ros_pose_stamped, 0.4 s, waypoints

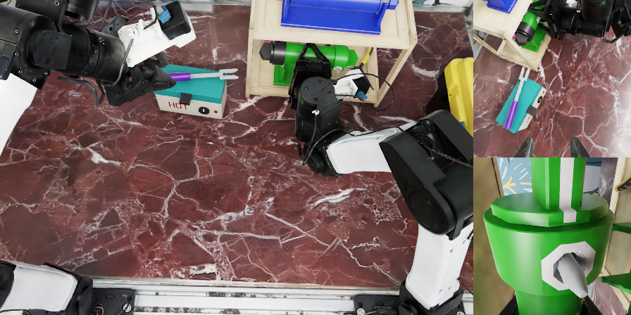R 481 -117 145, 100 -3 -9, -9 5 -99, 40. L 304 129 323, 34 -56 -75, -93 -34 -16, 32. Camera -49 19 822, 41 0 -91, 2 -100 1
right_pose: {position: {x: 0.4814, y: -0.1175, z: 0.1449}, orientation: {x: -0.503, y: 0.541, z: -0.473, w: 0.480}}
right_gripper: {position: 0.0399}
left_pose: {position: {x: 0.3040, y: 0.1294, z: 0.3226}, orientation: {x: 0.753, y: -0.557, z: 0.323, w: 0.135}}
left_gripper: {position: 0.0319}

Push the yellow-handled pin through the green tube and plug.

right_pose: {position: {x: 0.5052, y: -0.1140, z: 0.1226}, orientation: {x: -0.518, y: 0.546, z: -0.475, w: 0.456}}
right_gripper: {position: 0.0000}
left_gripper: {position: 0.0324}
